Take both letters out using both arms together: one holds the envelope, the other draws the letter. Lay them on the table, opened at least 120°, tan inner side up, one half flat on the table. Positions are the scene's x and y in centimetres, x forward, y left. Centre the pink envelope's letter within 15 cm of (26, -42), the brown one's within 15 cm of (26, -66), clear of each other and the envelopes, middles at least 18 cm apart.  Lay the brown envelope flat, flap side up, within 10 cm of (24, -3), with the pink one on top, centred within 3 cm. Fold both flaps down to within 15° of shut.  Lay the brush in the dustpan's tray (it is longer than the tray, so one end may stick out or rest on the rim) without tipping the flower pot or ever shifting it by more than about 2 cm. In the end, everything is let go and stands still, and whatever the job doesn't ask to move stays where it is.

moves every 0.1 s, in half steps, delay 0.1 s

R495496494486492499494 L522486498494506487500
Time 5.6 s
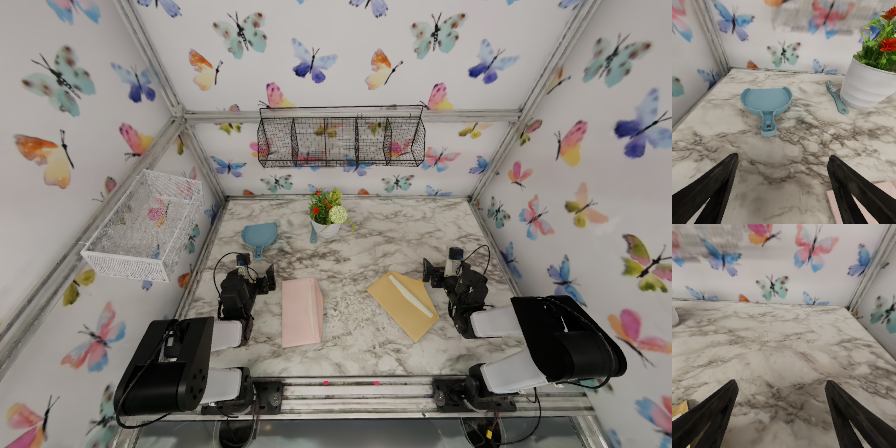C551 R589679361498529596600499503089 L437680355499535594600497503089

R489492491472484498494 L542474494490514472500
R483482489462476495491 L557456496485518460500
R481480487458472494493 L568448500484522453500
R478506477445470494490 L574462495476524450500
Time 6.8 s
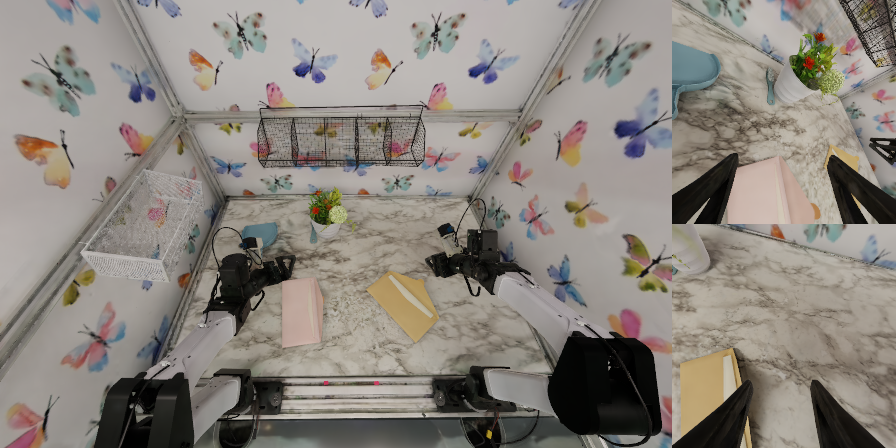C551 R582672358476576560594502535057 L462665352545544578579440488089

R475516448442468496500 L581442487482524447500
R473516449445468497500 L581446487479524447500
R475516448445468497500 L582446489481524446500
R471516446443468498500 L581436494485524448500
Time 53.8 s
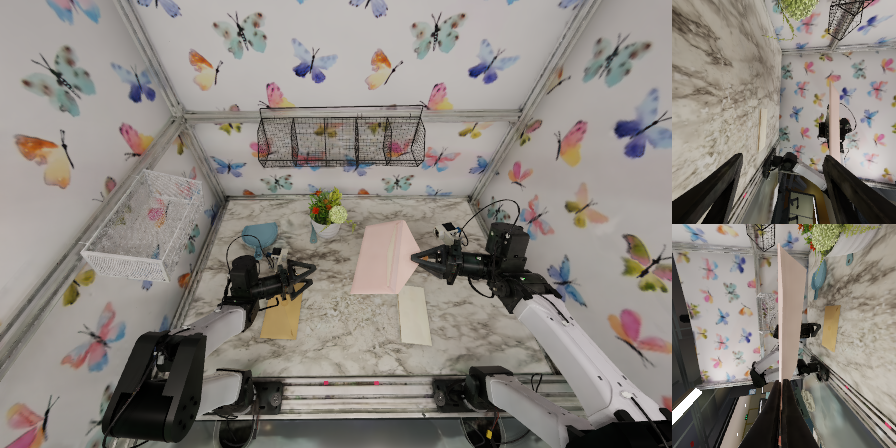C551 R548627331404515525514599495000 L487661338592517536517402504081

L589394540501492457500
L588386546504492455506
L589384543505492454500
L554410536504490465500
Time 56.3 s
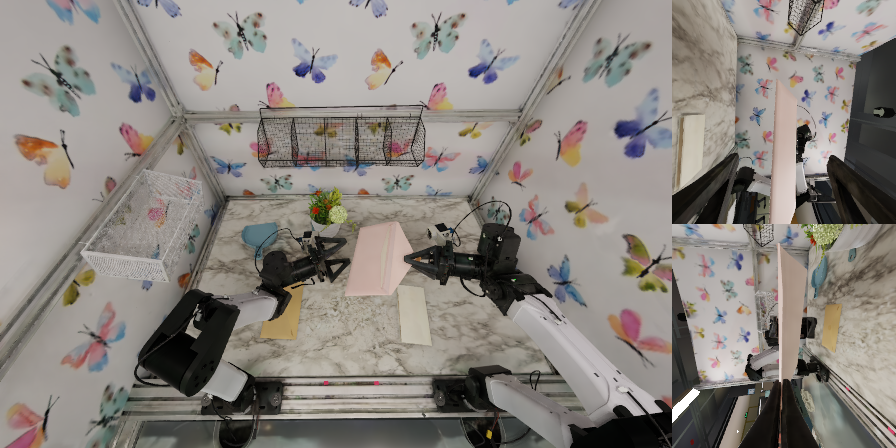C551 R543630331404515523515599495000 L509641345593490536487401506088

R454516523501506502500
R470520517503506503500 L500502500500500503474
R486524514503506503500 L500502500500500503474
R498530510503506500500 L499502498498500501460
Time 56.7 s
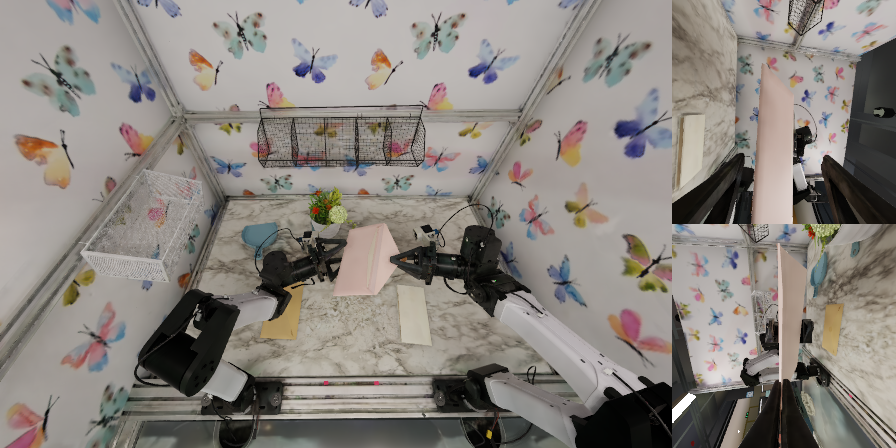C551 R536633333404515523515599494000 L509641345593490536487401506070

R498530507 L499500498501500502473
R497520503 L499498498501500502460
R497512503 L499498498503500500463
R497504500 L499496498503500500476
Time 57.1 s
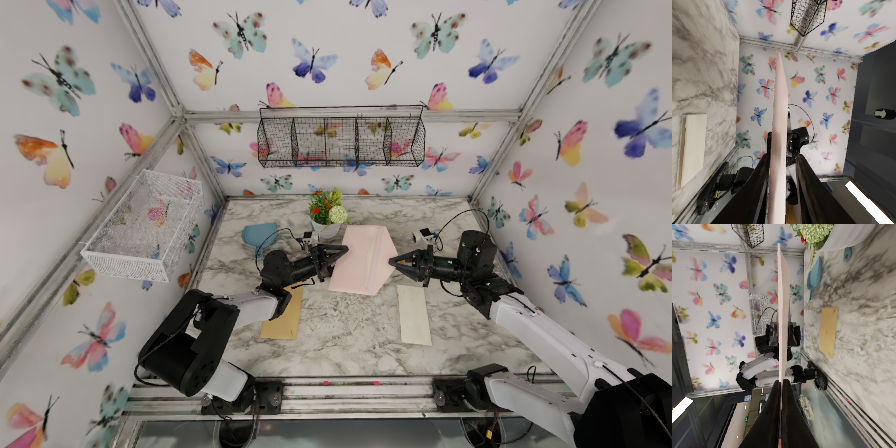C551 R536638334405516526515599494000 L509641345593491536487401507015

L500500497500500500495
R496498498 L499500496
R496498498
R496498498504500502525
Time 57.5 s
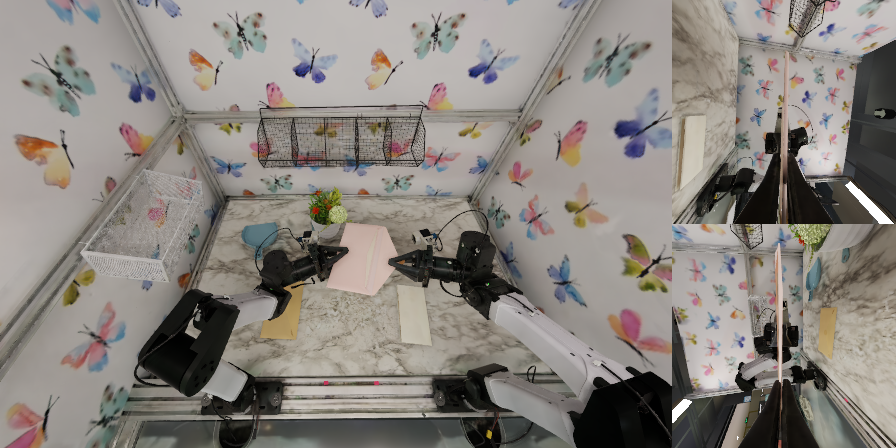C551 R536638335405516526515599494000 L509641345593490536487401506005

R496498498503500503525
R499500498501500502517 L500502497
hold
hold
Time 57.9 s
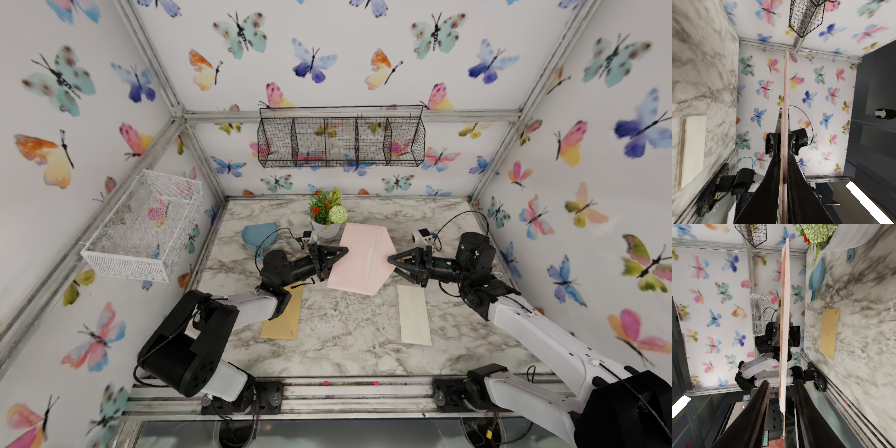C551 R536638334404514526514599496024 L509641345593491536488401506005

hold
R533498496
R559494492
R559492490
R553484479500494500500
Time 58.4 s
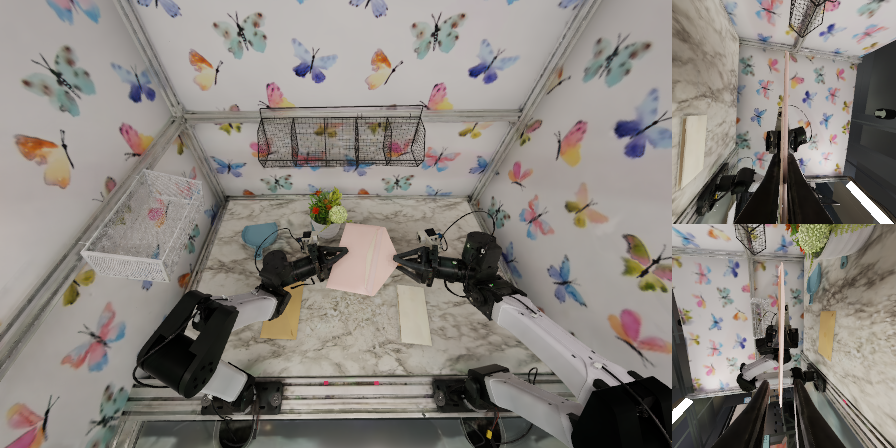C551 R541638336405515529514599495024 L509641345593491536488401506005

R542476475500490500500
R542470478503490500500
R526460481504490502500
R506460479504490502500
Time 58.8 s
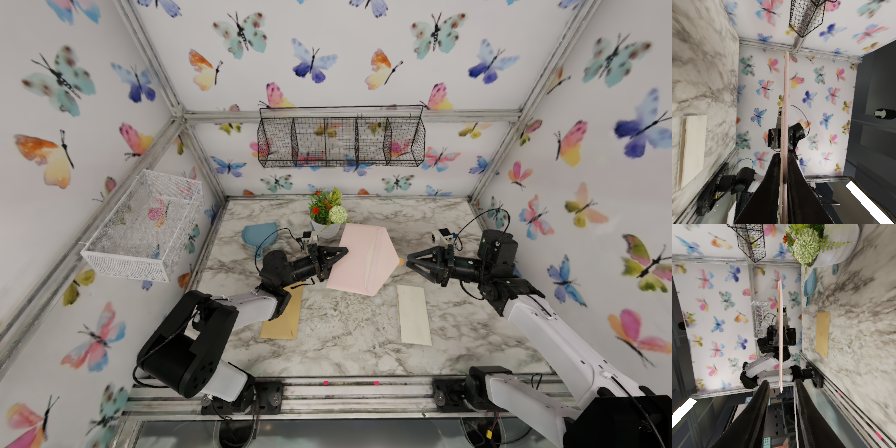C551 R549636335406516529515599494024 L509641345593491536488401506005

R496460480501490502500
R496460485503492503500
R498460488504494502500
R497464490504494502500
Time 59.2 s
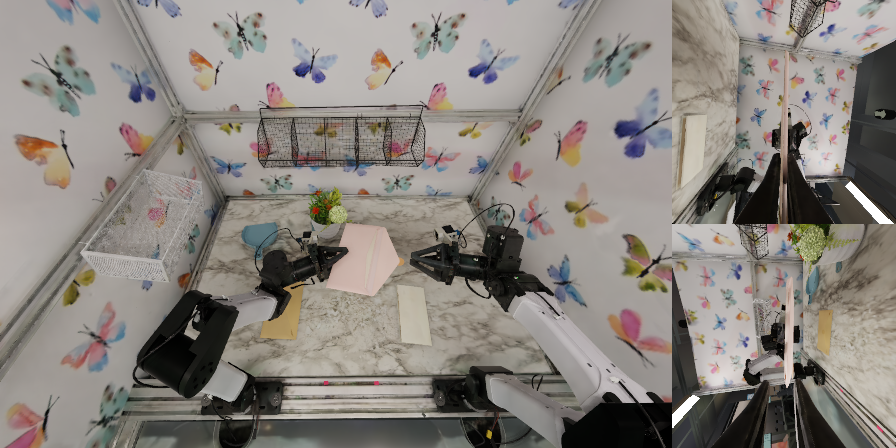C551 R549632334405516528515599494024 L509641345593491536487401507005

R495464488503494503500
R495462488504494502500
R495468488
R495472488
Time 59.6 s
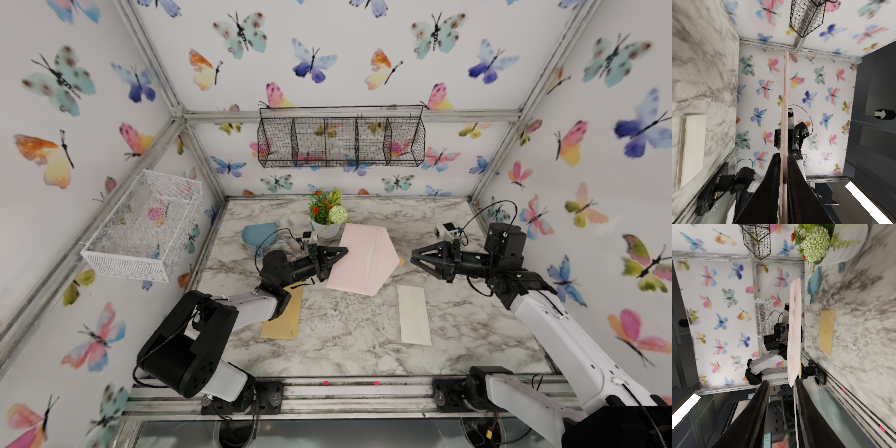C551 R550630334405516528515599494024 L509641345593491536487401507005

R495478488
R495482488
R495480488
R497482490
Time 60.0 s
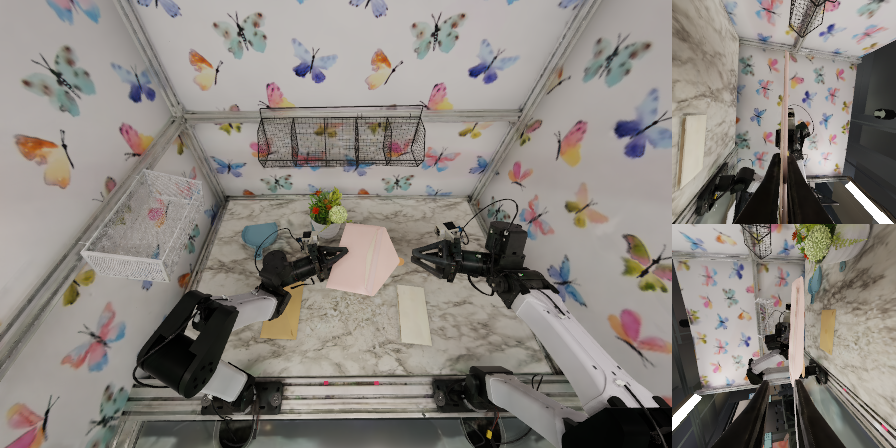C551 R549629334405516527514599494024 L509641345593490536487401506005

R498488491
R499494496
hold
hold
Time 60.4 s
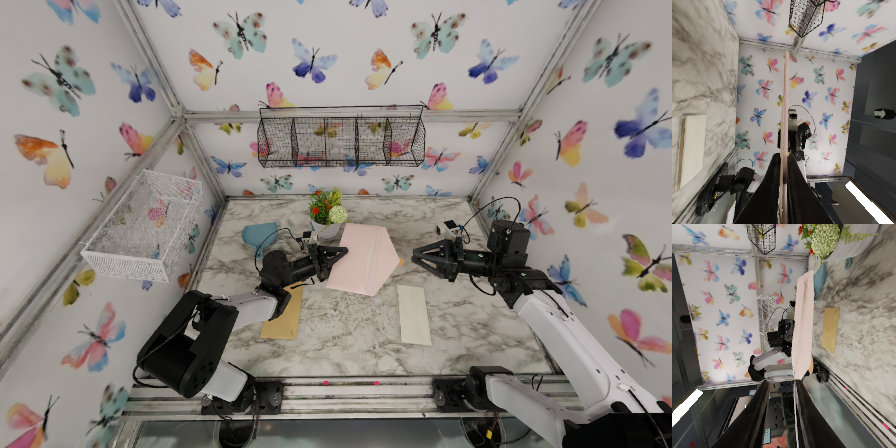C551 R549627333404515526514599496024 L509641345593490536487401506005

hold
hold
R475508508
R449516514
R437530522
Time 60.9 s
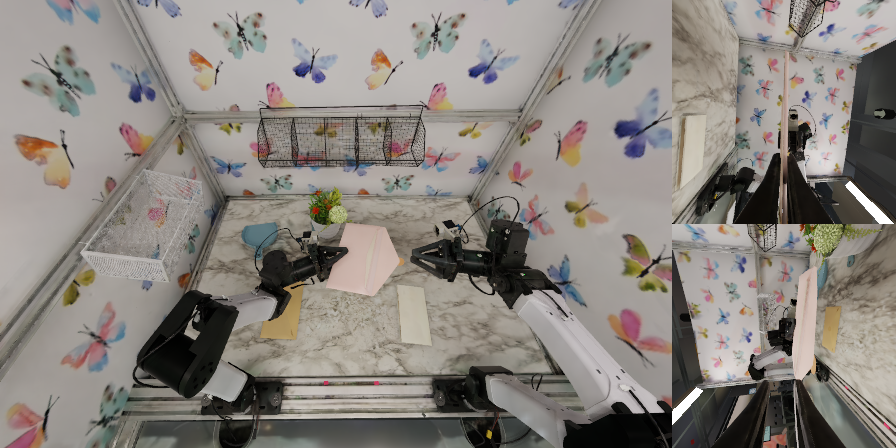C551 R547626332404514523514599497024 L509641345593490536487401506005

R443546532494510500500
R457556539494514500500
R463560539497516500500
R458546538498514501500
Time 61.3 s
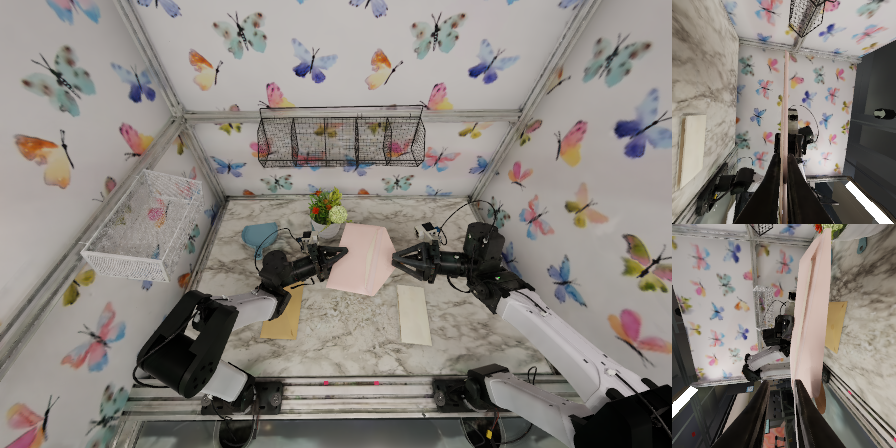C551 R536632333403515520514599497024 L509641345593490536487401506005

R451532538498514501500
R447518539500512500500
R447516539500514500500
R458508538501514502500
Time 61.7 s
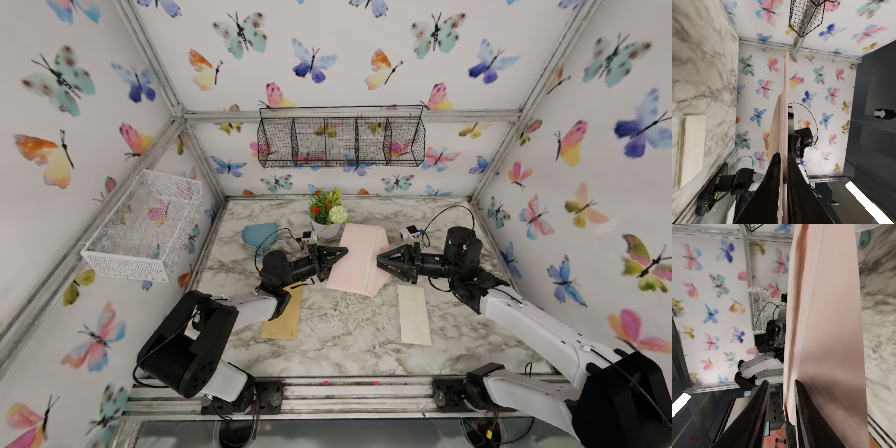C551 R527637335403516520515599495024 L509641345593490536487401506005

R467498535503514503500
R483494530503512503494
R492500525498512501494
R498504523497510500489
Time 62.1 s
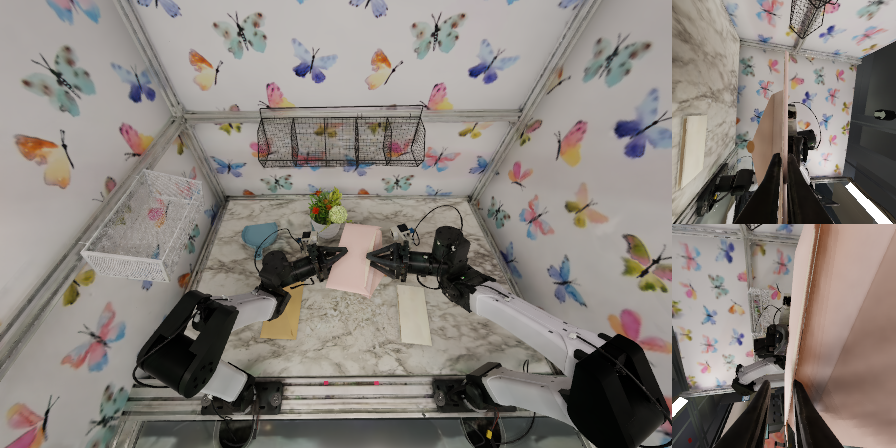C551 R522637336403515521514599496020 L508641345592491537487401507005

R498500520500510500492
R498502520500508500492
R500504518501508502500
R501504517501508502491 L503502497
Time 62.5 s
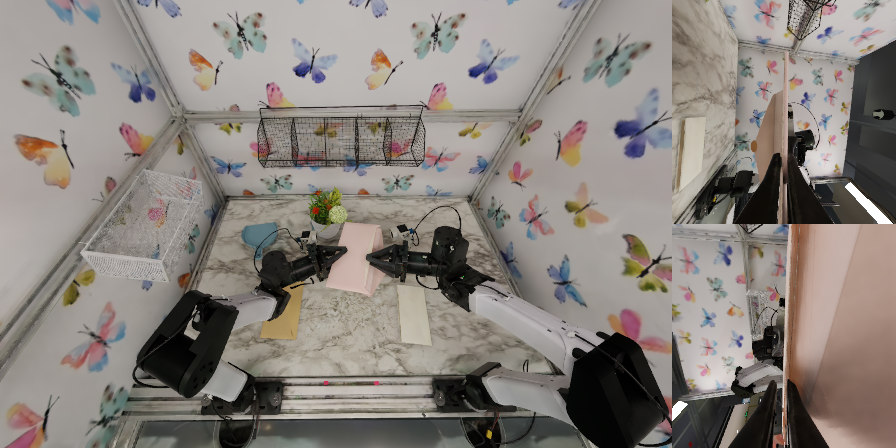C551 R522638337404516522515599494006 L508641346592490538487401506005

R502502514504506502494 L505502496
R502500512504506502500 L506504495
R502500512504506502500 L506504495
R519500507504506502500 L506504495
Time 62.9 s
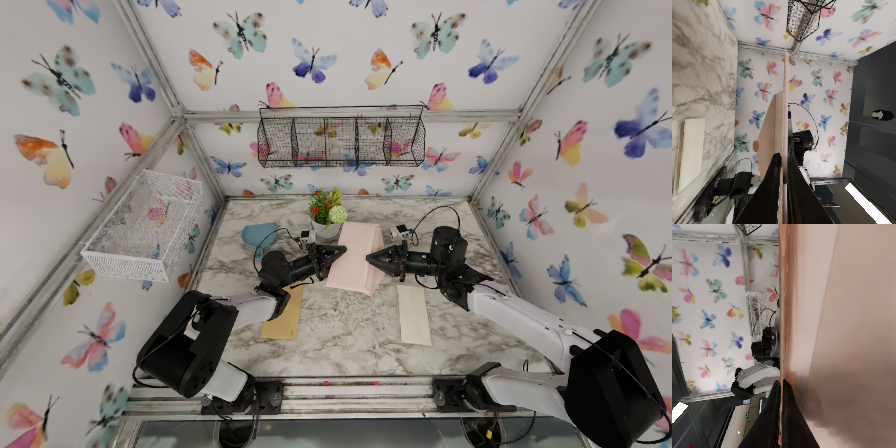C551 R522638338404516522515599494001 L508641346592489539486401506005

R537498503504506502500 L506504495
R551498496504506502500 L506504495
R563496488 L503504497
R574492477 L486504509
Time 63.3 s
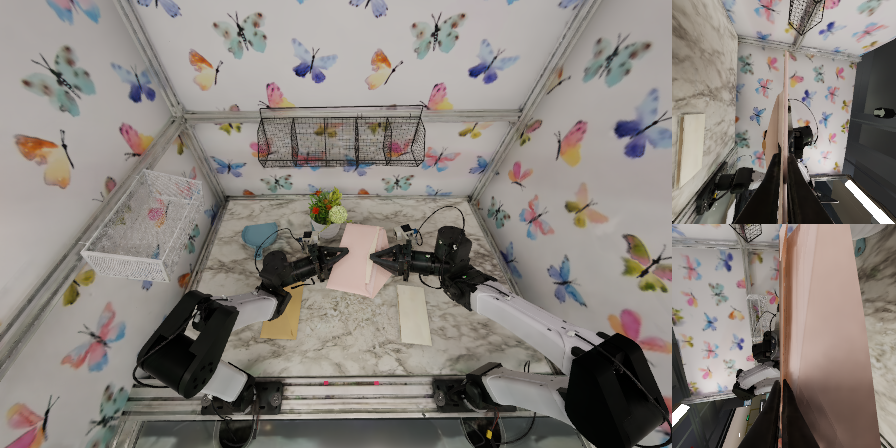C551 R527638338404515524514599493001 L509641344593490535487401506005

R587492476 L475506513
R584494479 L473508512
R586496475 L468510511
R582500473 L469512510
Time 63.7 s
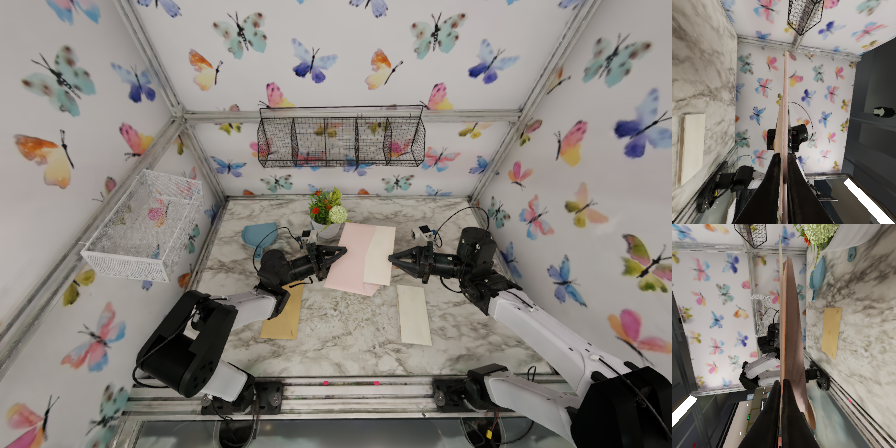C551 R538635335404514524513599494001 L508640345593490535487401506005

R577502474 L469512510
R550506479 L477512506
R537502472499492498500 L478510508
R531500469498490501500 L478508511499492498496
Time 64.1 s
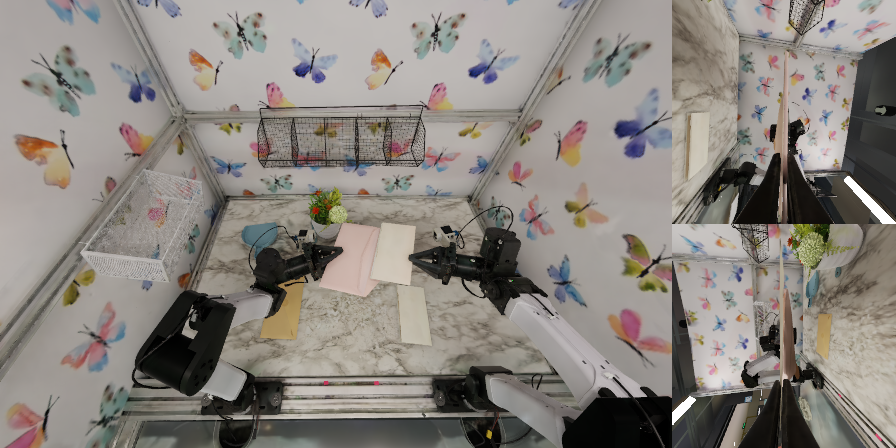C551 R549635335405515529515599496001 L505641345594491532488401506005

R535498470497492503500 L475508513500492497496
R529504473495494504500 L476508515500490497496
R521508472493492504500 L478506514500490497496
R518508475494492505500 L480506514497490497496
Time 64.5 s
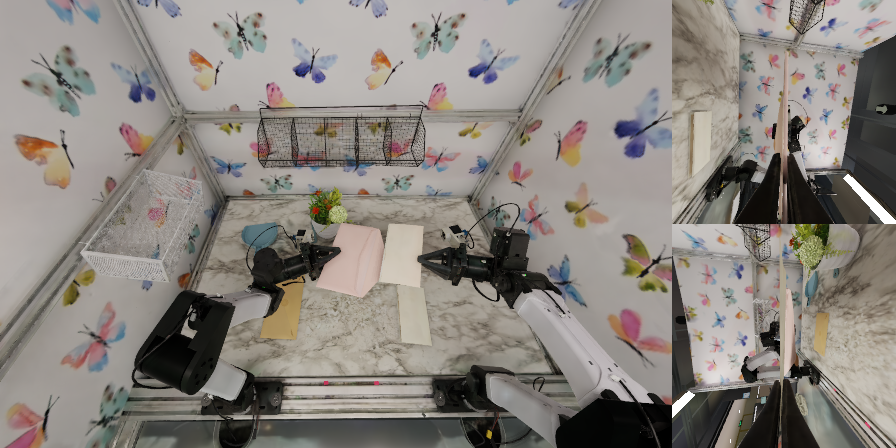C551 R554634334406516529516599498001 L503641345594491532489401506005

R518506477494494505500 L480506514497490497496
R518504475494494505500 L480506514499490496496
R516502476495494507500 L479506515499490496496
R512500477494494508500 L480506514499490496496
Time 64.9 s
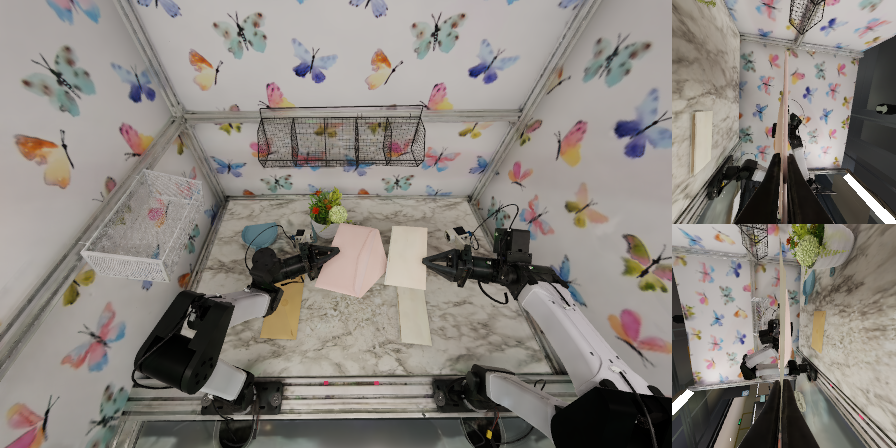C551 R558634333405518527518598498001 L503641345595491531489401505005

R505502478494496508500 L483506514497490497496
R502500480494496508500 L485506513497490497496
R501498483495498509500 L486506514497488497496
R501496486495498509500 L486506514497488497496
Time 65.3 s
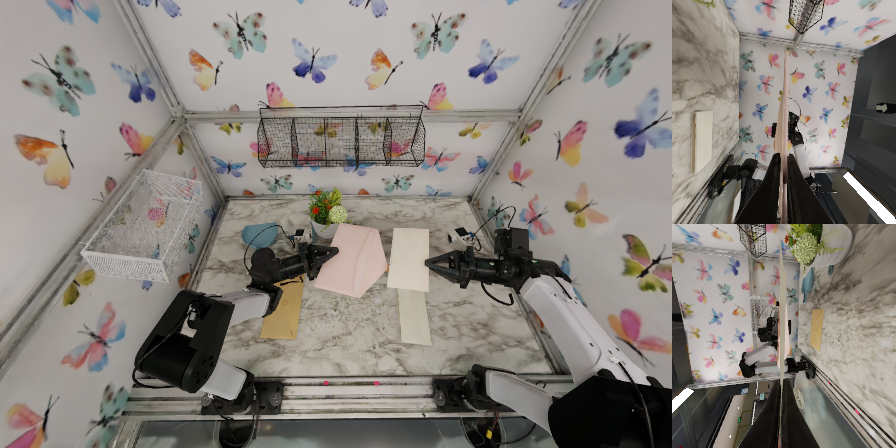C551 R558635332405518526518598498001 L502642345595491531489401505005

R501496489495498509500 L488506513497490497496
R501498489494498508500 L490502513497492497496
R499500490495498507500 L495500509500494497496
R500502494 L497498505
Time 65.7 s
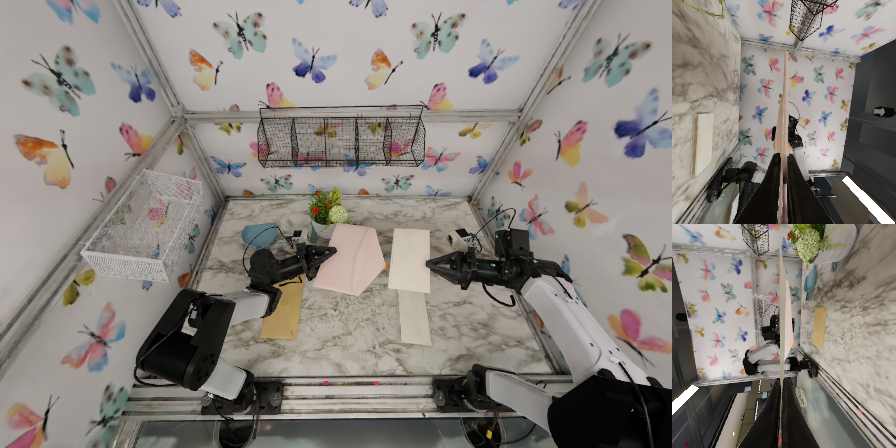C551 R558634330405516525515599497001 L501642346593491534488401506005

R499504498
R500506500
R500506500
R500506500
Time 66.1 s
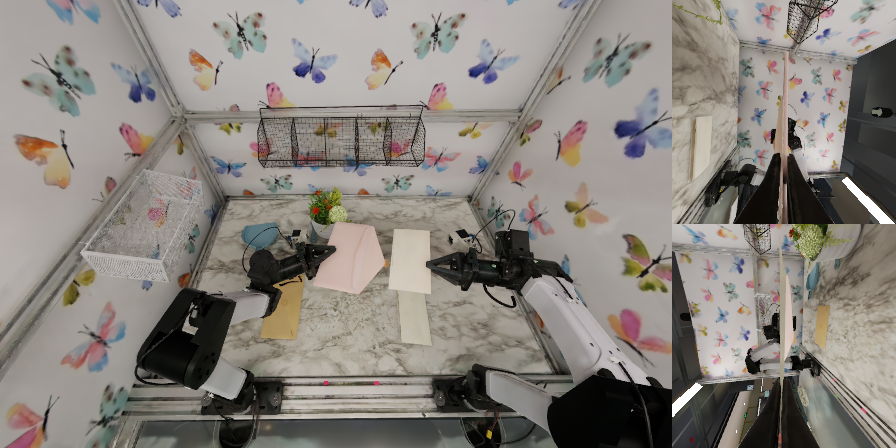C551 R558633330404514525514599497001 L500642347593489535487401505005

R500506500
R501504502
hold
hold
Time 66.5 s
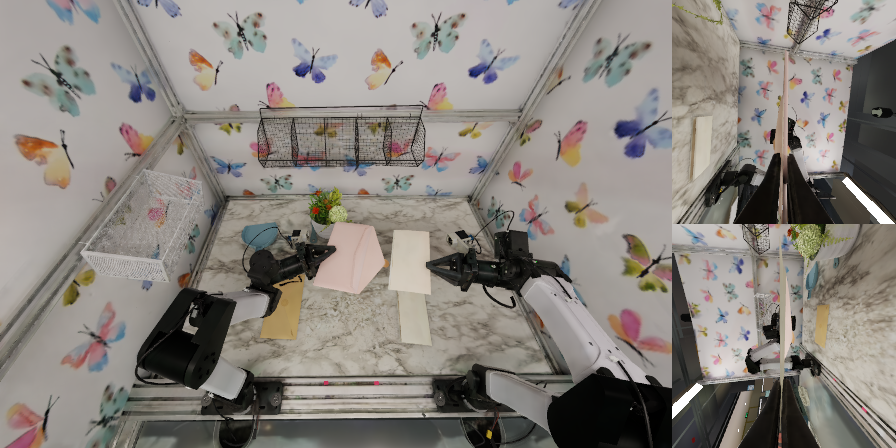C551 R558634330404514525514599495001 L500642347593489536487401506005

hold
hold
hold
R494528500499498490500
R487558500499494483500
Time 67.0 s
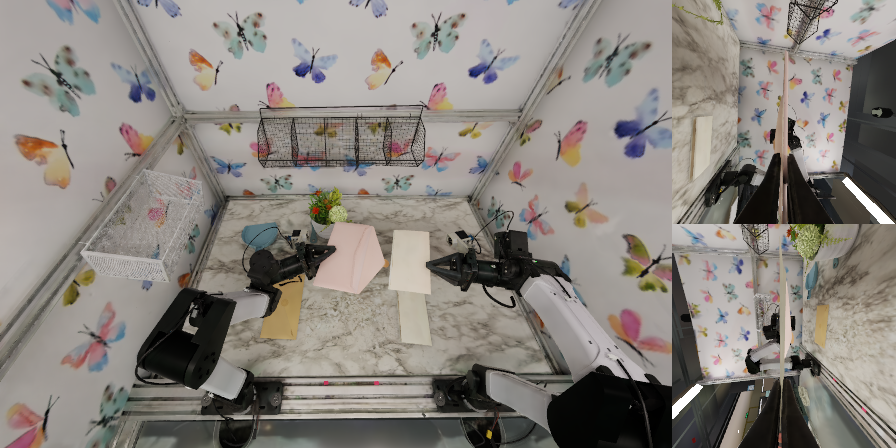C551 R558634330404514525514599496001 L500642347593490536487401506005

R484576500496492477500
R480594498495490473500
R477596498497490469500
R480588498498490470500
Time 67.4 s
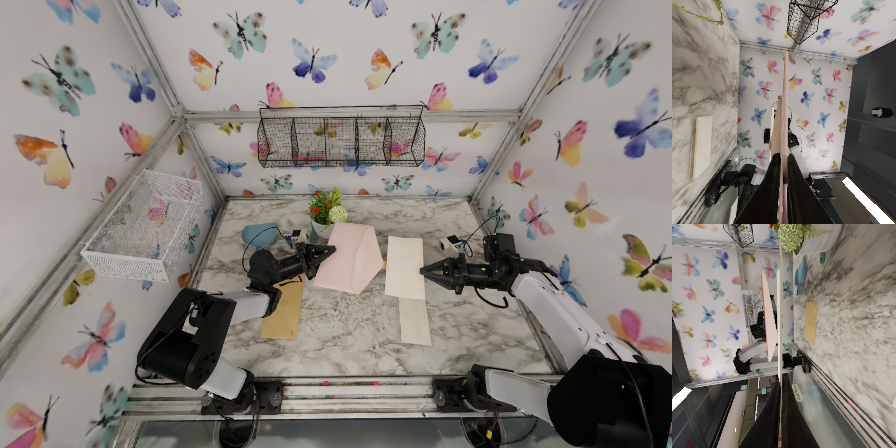C551 R556644330405522520521597493001 L500642347593490536487401506005

R473586505501492470500
R466586513502492472500
R466576513502494475500
R458570522502498477500
